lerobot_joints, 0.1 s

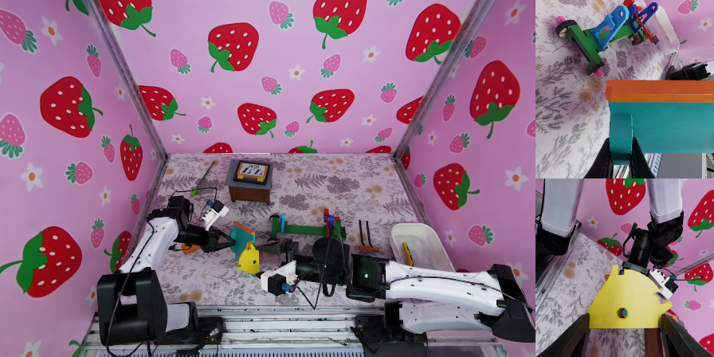R joints 74 66 47 2 -2 -47, 110 80 278, 24 94 -26, 73 0 69, 66. L joints 5 76 51 -64 57 40, 217 180 160, 5 -84 -54, -60 -46 65, 14. Camera -122 61 885, 64 0 -77, -1 -100 -1
{"right_j1.pos": 74.1, "right_j2.pos": 65.7, "right_j3.pos": 47.4, "right_j4.pos": 1.8, "right_j5.pos": -1.8, "right_j6.pos": -46.9, "right_grip.pos": 71, "left_j1.pos": 5.1, "left_j2.pos": 76.3, "left_j3.pos": 50.9, "left_j4.pos": -64.0, "left_j5.pos": 57.0, "left_j6.pos": 40.0, "left_grip.pos": 15}

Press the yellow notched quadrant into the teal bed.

{"right_j1.pos": 73.5, "right_j2.pos": 66.0, "right_j3.pos": 47.7, "right_j4.pos": 1.4, "right_j5.pos": -2.4, "right_j6.pos": -47.3, "right_grip.pos": 28, "left_j1.pos": 5.1, "left_j2.pos": 76.2, "left_j3.pos": 50.9, "left_j4.pos": -64.0, "left_j5.pos": 57.0, "left_j6.pos": 40.0, "left_grip.pos": 0}
